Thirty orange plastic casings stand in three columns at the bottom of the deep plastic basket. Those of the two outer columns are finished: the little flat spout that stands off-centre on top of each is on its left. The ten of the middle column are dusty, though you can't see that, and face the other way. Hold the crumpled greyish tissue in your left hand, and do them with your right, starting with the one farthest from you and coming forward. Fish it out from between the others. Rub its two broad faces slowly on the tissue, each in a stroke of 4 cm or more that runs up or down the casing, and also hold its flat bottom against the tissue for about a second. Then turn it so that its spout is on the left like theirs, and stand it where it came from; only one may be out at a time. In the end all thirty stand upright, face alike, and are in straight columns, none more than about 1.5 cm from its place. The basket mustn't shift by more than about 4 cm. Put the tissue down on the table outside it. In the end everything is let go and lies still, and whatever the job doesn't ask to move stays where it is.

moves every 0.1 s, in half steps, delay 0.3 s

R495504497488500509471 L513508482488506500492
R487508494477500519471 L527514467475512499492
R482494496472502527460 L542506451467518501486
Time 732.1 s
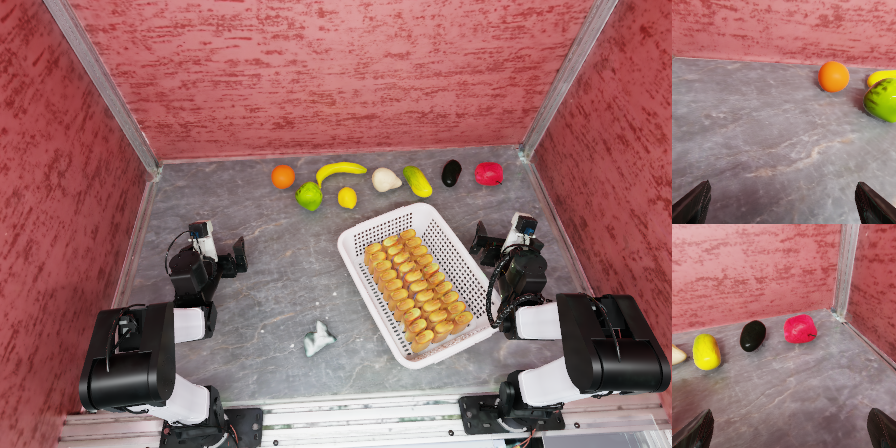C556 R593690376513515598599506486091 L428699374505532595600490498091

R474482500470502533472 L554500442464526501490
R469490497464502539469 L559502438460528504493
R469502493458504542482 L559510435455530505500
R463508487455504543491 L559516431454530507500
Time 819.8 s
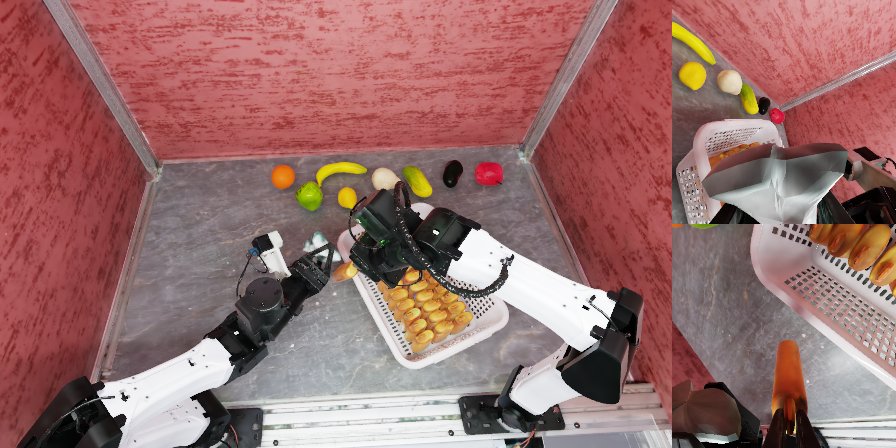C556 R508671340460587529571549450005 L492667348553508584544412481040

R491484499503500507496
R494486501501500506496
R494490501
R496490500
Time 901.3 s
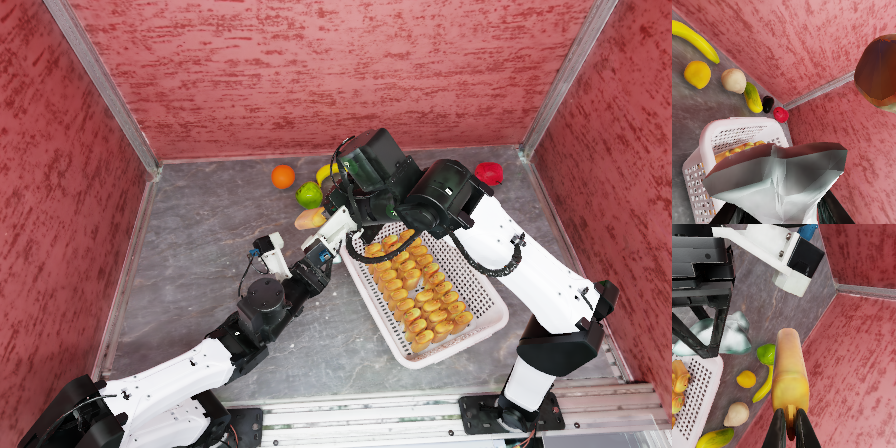C556 R491640348443572541440430540005 L492668348553510584546413481040

R515550488502498501496 L500496500
R525510478504498505496
R530488474 L497488501
R533488473 L496492502
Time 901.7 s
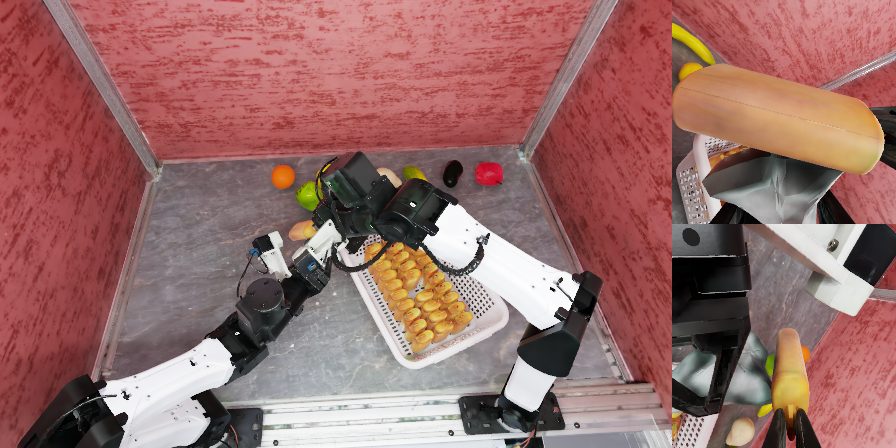C556 R487654351444573540440431540005 L493668348554510584545413481040

R533484473 L492496505
R537486471 L492500505
R537486471496498495496 L492500505
R537484471497498493496 L492500505
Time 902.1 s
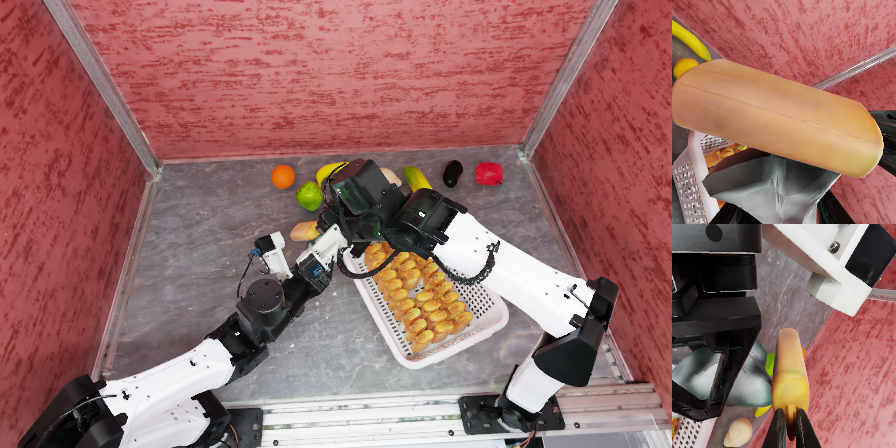C556 R489651350442570542442428539005 L493666347555508583544412479040

R538484469495498492496 L493502503
R540482468495498492496 L493502503
R543480468495498492496 L495502504
R544478466497498493496 L495504504
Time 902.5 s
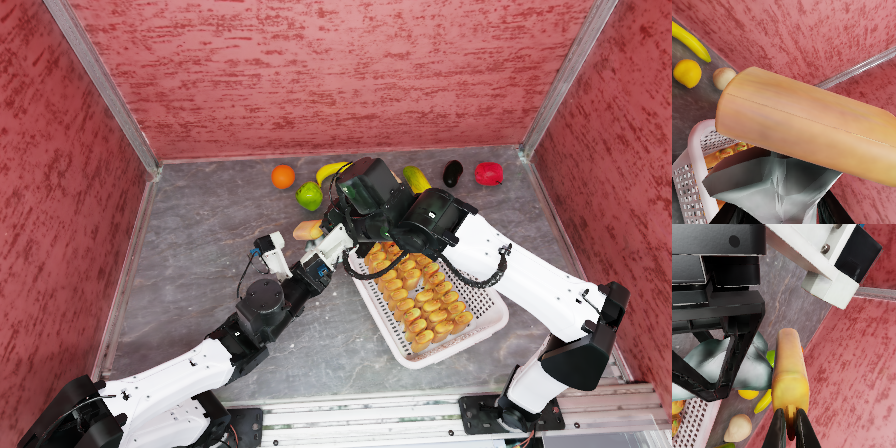C556 R491649348441569542442428538005 L493666347555507583543412479040

R544478466495498492496 L495504504
R544480466495498492496 L498502503
R544480466494498491496
R547482465493498489496
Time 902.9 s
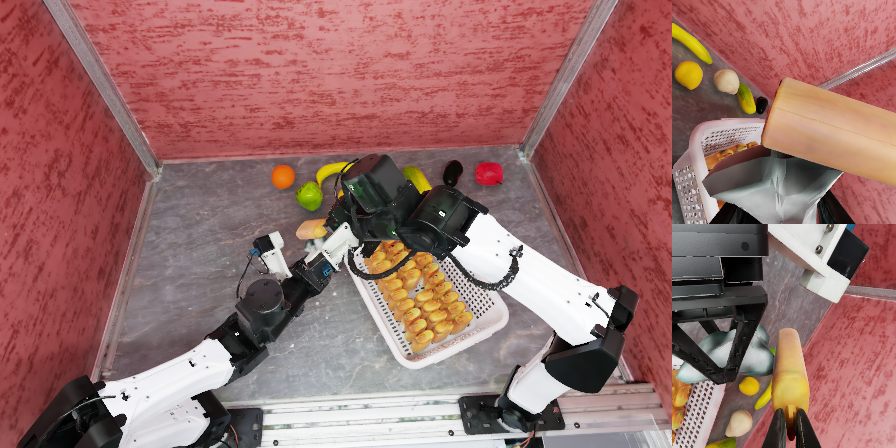C556 R493645347441569542442428538005 L493666347554507584544412480040

R548474464489498484496
R547466465485498479496
R530486478485498479496 L504502498
R512520491486498480496 L509504494498506499490
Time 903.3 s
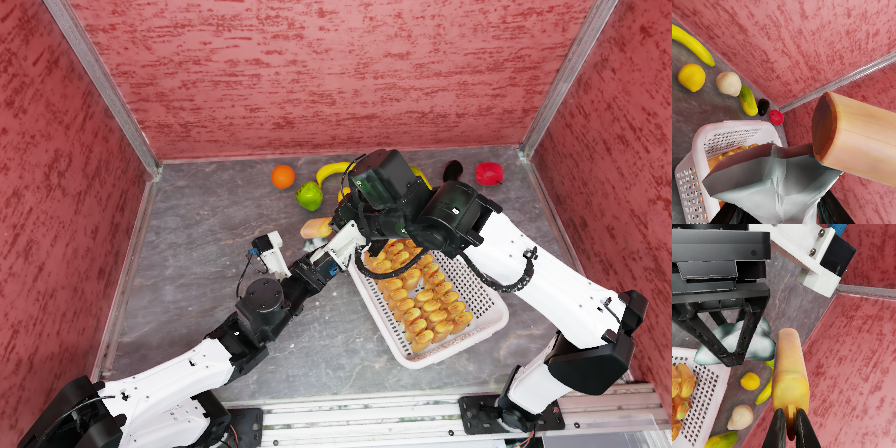C556 R496640344442570542442429539005 L492666348552508585544412480040

R504548498485498479496 L511504493498508499490
R499544502489498484496 L511504493499508502490
R497522501495498490496 L510504492499506502490
R500514500497498493496 L509504494
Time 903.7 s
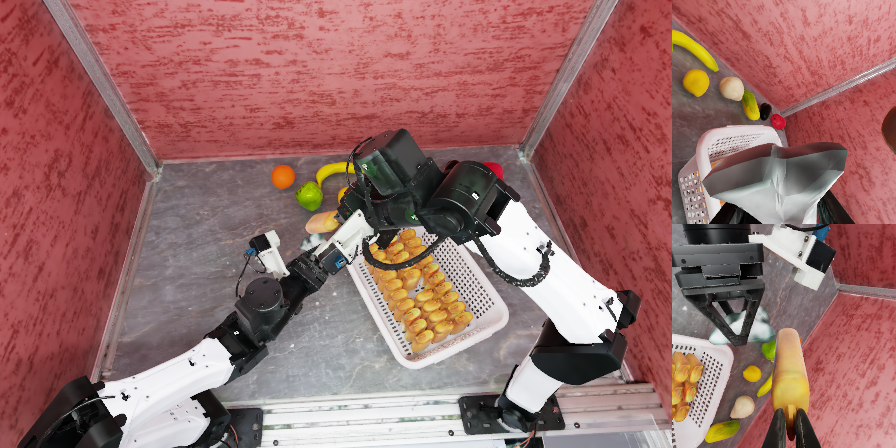C556 R498636343446575538438434542005 L491666349550507586544412482040

R500510500 L508502495
R496516502 L505502496
R496518502 L504502498
R497516501
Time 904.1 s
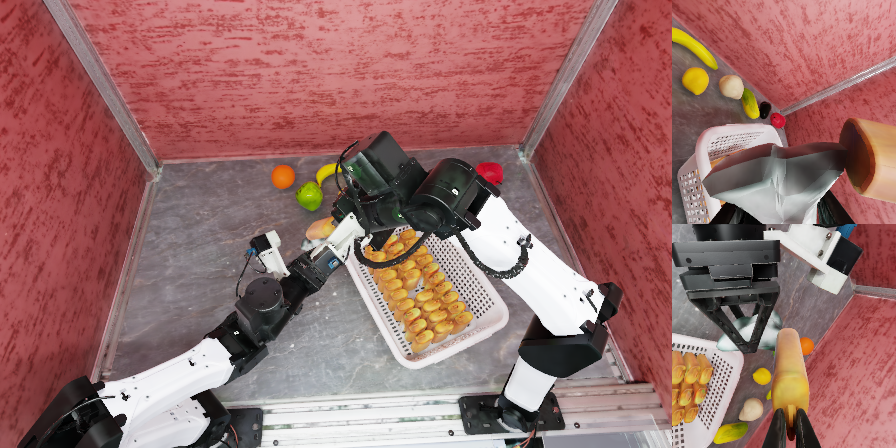C556 R496639344448577537436436543005 L491666349551508585544412481040

R499514502
R500512500
R500512500
R500512500
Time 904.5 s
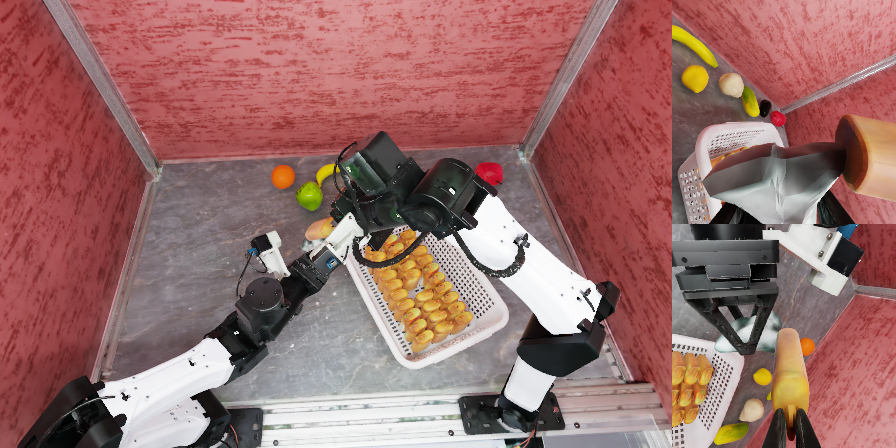C556 R496640344449578537436437543005 L492667348552508585545412481040

R500512500
R500510500
R500506500 L500494500
R500504500 L502490501
L502490501
L502490501
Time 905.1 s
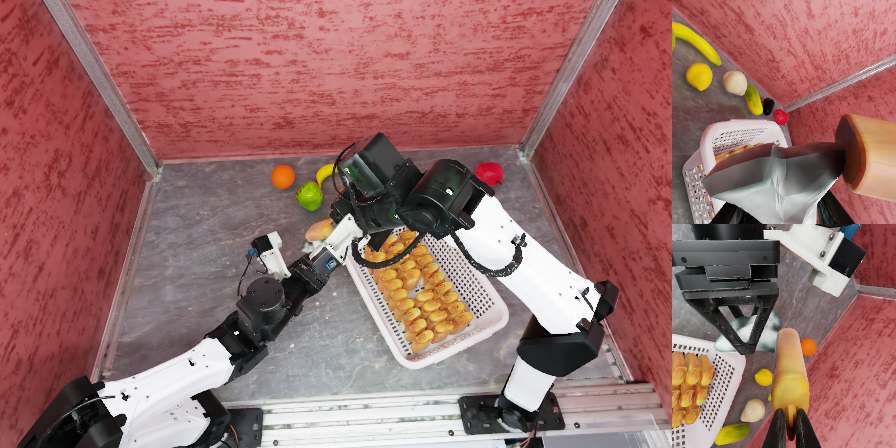C556 R496641344449578536435438543005 L492668348552510585546413483040

L502488501
L500488500
L500488500
L501488498
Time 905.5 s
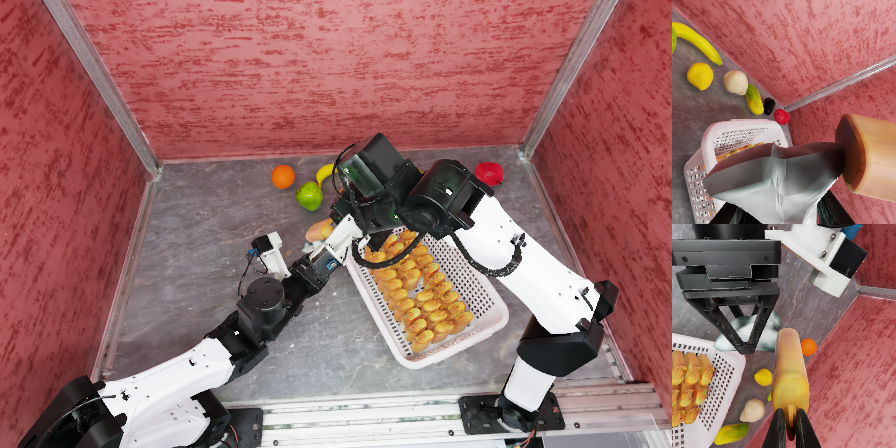C556 R496641344449578536435438543005 L492668348552510585546413483040

L500488500
L500488500
R516488493499500502496 L501490498
R532472487498502503496 L503490499
R560480483489514503496 L501490498
R585490477480524502496
R583498480479526499496 L497506501
R580516484478528494496 L496516502493498503490
R574532487477526491496 L496522502492498505490
R576546490476528490496 L496524502492498505490
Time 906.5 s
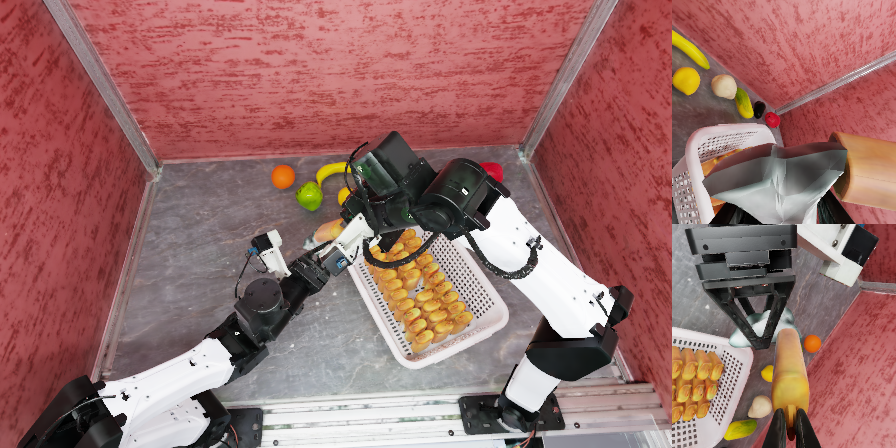C556 R504640343452580536438440550005 L492664348553504585542412478040

R580546492477528488496 L496524502492500505490
R579540490477528491496 L496522502492500505490
R576536488480528490496 L497520501492500505490
R577538486480528490496 L497516501493500503490
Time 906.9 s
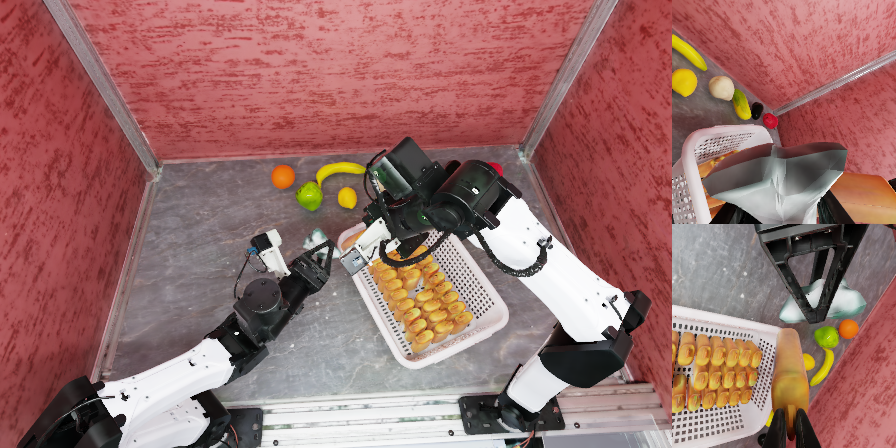C556 R514649343463588531440452564005 L492664348553504585543412478040

R576540488478528489496 L497510501
R576538490481528489496 L497504501
R576540490480530487496
R576542488480530487496
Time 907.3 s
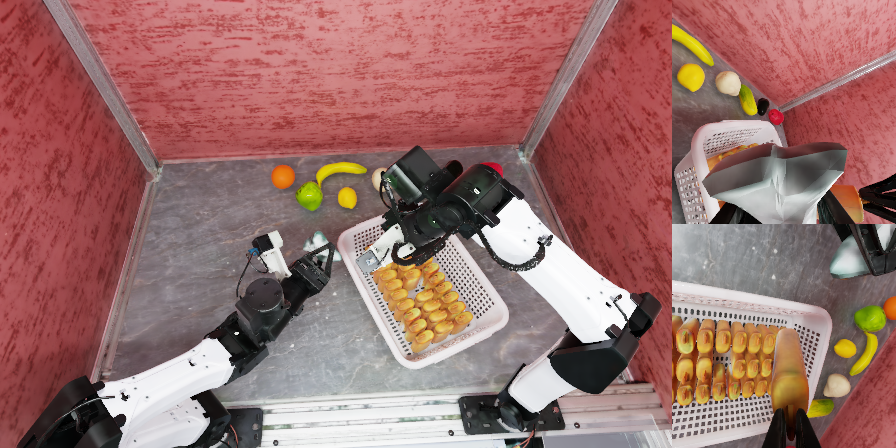C556 R525659343474593525445464576005 L492666348553508584545413481040

R572538486481530489496
R567532487483536490496
R558524486484542492496
R545510488489536495496
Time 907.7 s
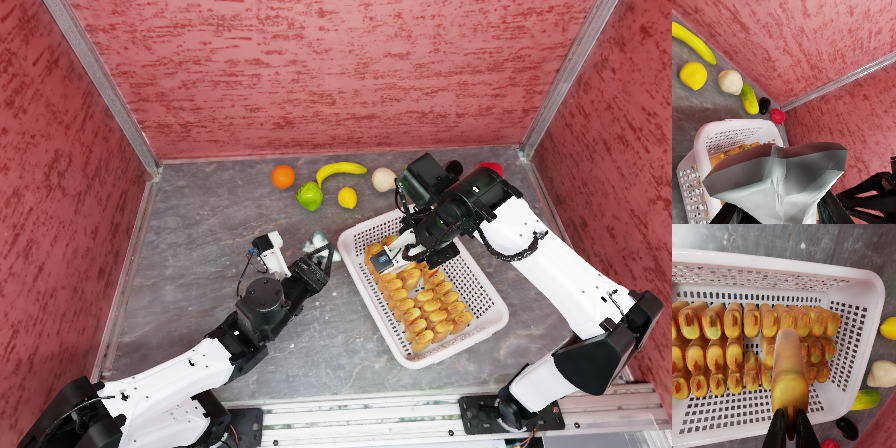C556 R535669343484597517454478586005 L492667348553509584544412481040

R532498489489568503496
R521488489489600510496
R516486489487628513496
R516486489485644517496
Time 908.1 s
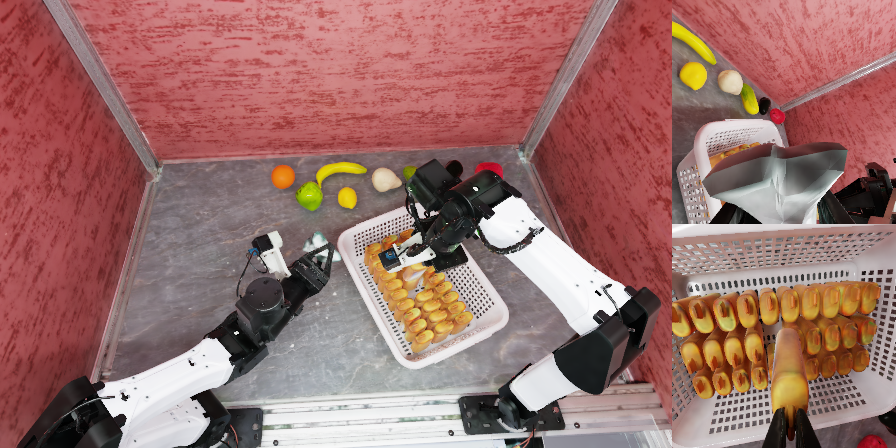C556 R541674343489599512471485594005 L492667348553509584544412481040

R516486489484652518496
R516484489484656518496
R516484489484658518496
R515482491484660518496
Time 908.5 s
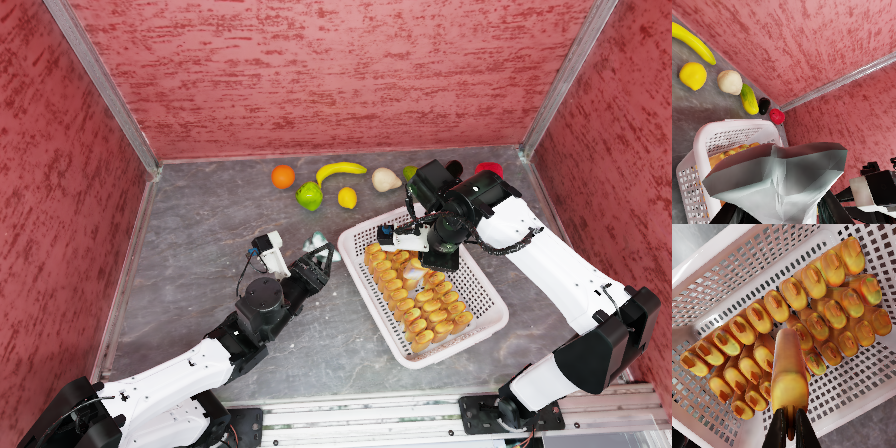C556 R541674343489599512531492595005 L492667348553508584544412481040

R515482491484660518496
R515482491486660519496
R515482491486660519496
R515482491486660519496
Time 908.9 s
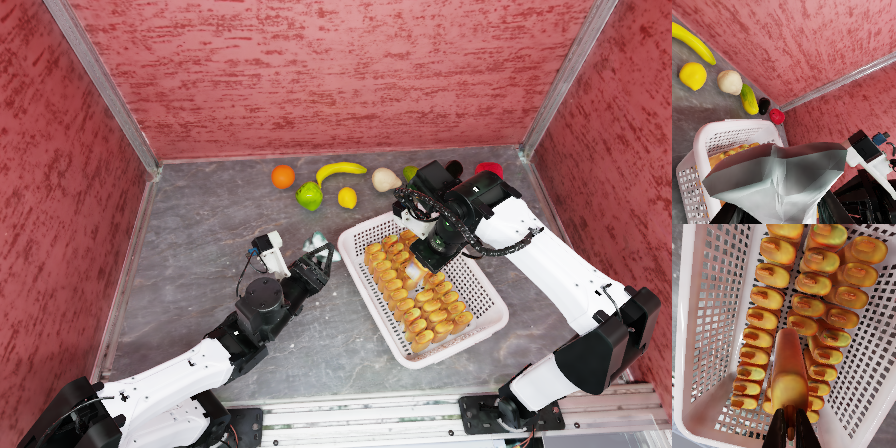C556 R542674343490599511587503549005 L492667348553508584544412481040

R514484492486660519496
R512484491485660521496
R512484491485660521496
R512484491486660519496
